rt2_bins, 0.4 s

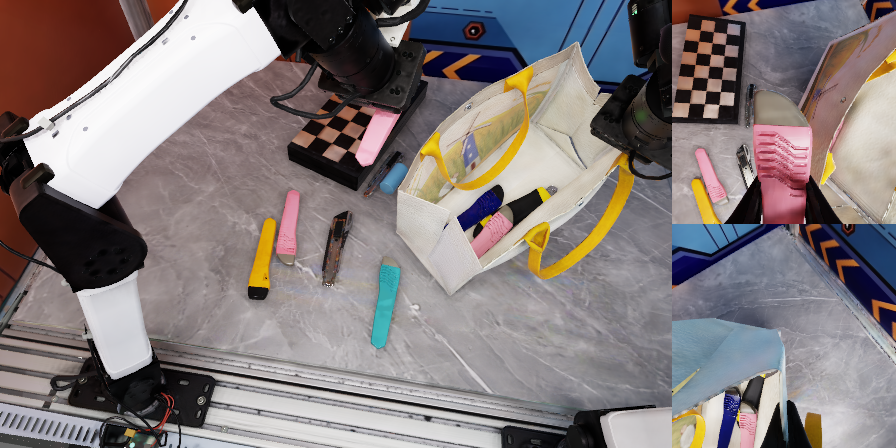R 332 -299 281, 53 -31 -79, -56 -83 -5, 4. L 318 3 322, 51 -34 -79, -35 -92 16, 30. Camera -120 3 687, 55 9 -83, 16 -99 0

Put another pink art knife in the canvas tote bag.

0 128 128 128 128 128 128 255 122 83 145 112 108 108 255
